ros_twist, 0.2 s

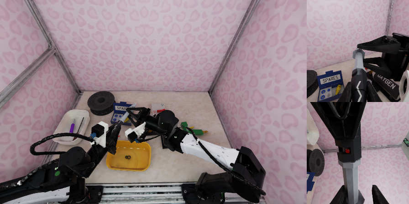R 262 58 341, 44 90 8, 1 -9 100, 38. L 188 106 333, 89 -46 0, -46 -89 -2, 23. Camera -105 -28 828, 66 -4 -75, -2 -100 3

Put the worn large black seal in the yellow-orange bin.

right_twist: {linear: {x: -0.001, y: -0.002, z: -0.003}, angular: {x: -0.01, y: -0.01, z: 0.01}}
right_gripper: {position: 0.039}
left_twist: {linear: {x: -0.003, y: -0.002, z: 0.007}, angular: {x: -0.01, y: -0.01, z: 0.00}}
left_gripper: {position: 0.000}
